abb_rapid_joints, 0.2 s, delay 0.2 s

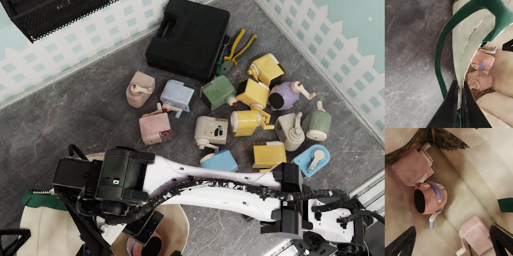R joints 50 135 138 -84 -16 -67, 269 98 161, -13 30 -95, 88 47 3, 94. L joints 11 105 95 -83 40 39, 342 266 194, 8 -62 -78, -45 -72 53, 3. Camera 160 1 820, 29 -18 -94, -53 -85 0
T_ROB_R: MoveAbsJ [50.1,134.7,138.3,-84.3,-15.9,-67.2], vmax, fine, tool0;
T_ROB_R: g_MoveTo 94.0;
T_ROB_L: MoveAbsJ [10.7,104.9,94.9,-83.4,39.6,39.0], vmax, fine, tool0;
T_ROB_L: g_MoveTo 3.3;

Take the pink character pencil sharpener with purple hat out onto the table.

T_ROB_R: MoveAbsJ [50.9,141.2,137.8,-88.8,-18.7,-72.9], vmax, fine, tool0;
T_ROB_R: g_MoveTo 94.8;
T_ROB_L: g_MoveTo 0.0;
